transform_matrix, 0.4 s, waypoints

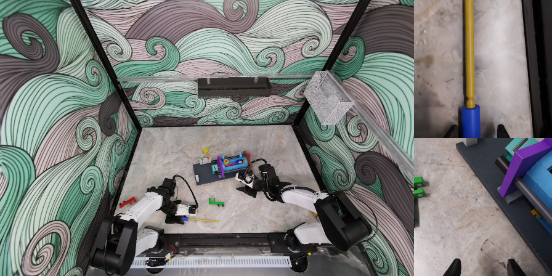R 258 -94 64, 31 72 -62, 94 -33 8, 42. L 106 198 21, -17 -43 -89, -99 8 15, 37. Camera -114 61 905, 64 1 -77, -1 -100 -2
right matrix: 0.142 0.941 0.308 0.258 0.606 -0.329 0.724 -0.094 0.782 0.084 -0.617 0.064; gripper: 0.042
left matrix: -0.007 -0.985 -0.170 0.106 -0.900 0.080 -0.428 0.198 0.435 0.150 -0.888 0.021; gripper: 0.037

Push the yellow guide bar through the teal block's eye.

right gripper: 0.043
left matrix: -0.003 -0.988 -0.153 0.111 -0.900 0.069 -0.431 0.194 0.437 0.136 -0.889 0.017; gripper: 0.036
